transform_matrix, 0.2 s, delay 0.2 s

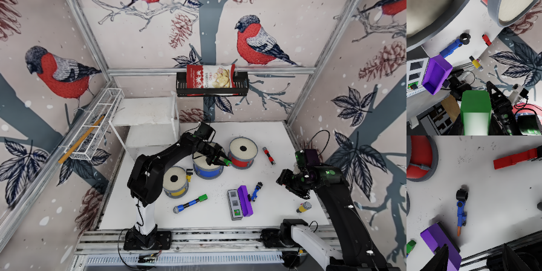R 174 -296 191, 30 8 -95, -51 -83 -23, 58. L 289 -59 200, -23 -83 -51, 56 -54 63, 24. Camera -124 59 879, 65 -1 -76, -1 -100 0
right matrix: 0.805 -0.512 0.299 0.174 -0.555 -0.828 0.076 -0.296 0.209 -0.227 -0.951 0.191; gripper: 0.058
left matrix: 0.796 0.559 -0.231 0.289 0.142 -0.544 -0.827 -0.059 -0.588 0.625 -0.513 0.200; gripper: 0.024

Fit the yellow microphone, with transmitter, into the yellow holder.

right matrix: 0.897 -0.441 0.018 0.149 -0.440 -0.889 0.127 -0.349 -0.040 -0.121 -0.992 0.165; gripper: 0.059
left matrix: 0.796 0.560 -0.232 0.289 0.142 -0.544 -0.827 -0.059 -0.589 0.625 -0.513 0.200; gripper: 0.000
